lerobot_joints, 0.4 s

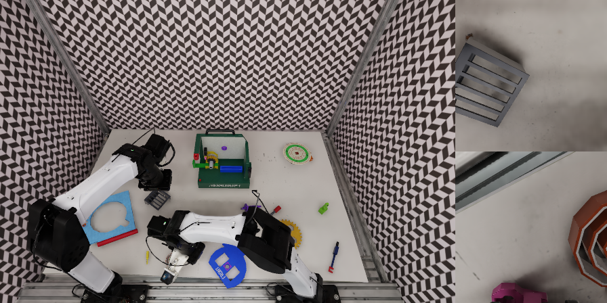R joints 72 121 91 -58 0 -80, 125 77 32, -1 0 -100, 48 88 0, 36. L joints -22 94 81 -64 -3 -22, 321 182 146, 20 -4 -98, -1 -100 4, 36. Camera -109 -52 870, 64 0 -77, 0 -100 0
{"right_j1.pos": 71.7, "right_j2.pos": 121.4, "right_j3.pos": 90.6, "right_j4.pos": -58.4, "right_j5.pos": 0.1, "right_j6.pos": -79.6, "right_grip.pos": 38, "left_j1.pos": -22.2, "left_j2.pos": 94.4, "left_j3.pos": 80.8, "left_j4.pos": -64.3, "left_j5.pos": -2.5, "left_j6.pos": -21.8, "left_grip.pos": 38}

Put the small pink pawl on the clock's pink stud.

{"right_j1.pos": 71.9, "right_j2.pos": 121.4, "right_j3.pos": 89.8, "right_j4.pos": -57.4, "right_j5.pos": 0.6, "right_j6.pos": -78.9, "right_grip.pos": 40, "left_j1.pos": -22.2, "left_j2.pos": 94.4, "left_j3.pos": 80.8, "left_j4.pos": -64.3, "left_j5.pos": -2.5, "left_j6.pos": -21.8, "left_grip.pos": 39}
